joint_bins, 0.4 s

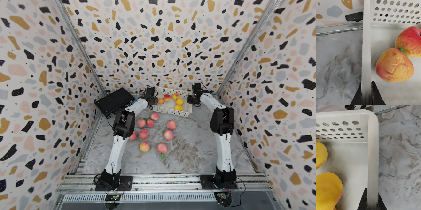R joints 7 140 122 -43 3 19, 591 -248 65, 50 -1 -87, -21 -97 -11, 9. L joints -22 141 116 -21 -1 -10, 600 81 67, 67 -23 -71, -21 -97 11, 9. Camera -57 65 790, 64 -2 -77, -1 -100 2

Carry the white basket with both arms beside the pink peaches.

126 126 156 97 127 126 0 126 123 151 99 126 126 0
